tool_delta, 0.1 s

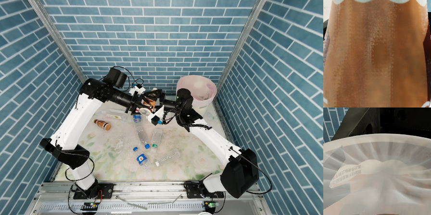R -70 426 390, -97 1 25, -1 -100 1, 94. L -61 424 338, 86 50 -8, 49 -86 -10, 55. Camera 797, 1 77 64, 100 -1 0

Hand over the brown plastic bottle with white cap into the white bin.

R499499502500500500501 L500500500500500500480
